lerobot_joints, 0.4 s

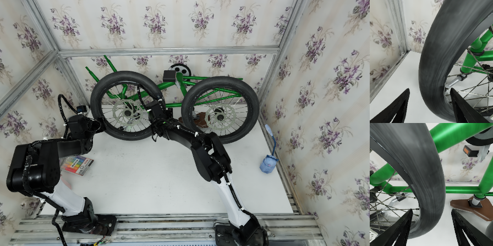R joints 43 133 108 -5 31 17, 509 79 187, 90 16 -40, 17 -99 -2, 74. L joints 13 92 41 31 4 -10, 440 401 160, 92 16 -35, 24 -95 19, 75. Camera -156 -99 840, 67 5 -74, 8 -100 0
{"right_j1.pos": 43.0, "right_j2.pos": 132.6, "right_j3.pos": 108.1, "right_j4.pos": -4.9, "right_j5.pos": 30.8, "right_j6.pos": 17.2, "right_grip.pos": 78, "left_j1.pos": 13.1, "left_j2.pos": 92.5, "left_j3.pos": 40.6, "left_j4.pos": 30.9, "left_j5.pos": 4.5, "left_j6.pos": -10.1, "left_grip.pos": 79}

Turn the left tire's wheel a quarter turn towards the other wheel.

{"right_j1.pos": 42.6, "right_j2.pos": 133.1, "right_j3.pos": 109.4, "right_j4.pos": -5.7, "right_j5.pos": 29.8, "right_j6.pos": 16.4, "right_grip.pos": 79, "left_j1.pos": 12.7, "left_j2.pos": 93.1, "left_j3.pos": 40.8, "left_j4.pos": 32.0, "left_j5.pos": 3.4, "left_j6.pos": -10.1, "left_grip.pos": 79}
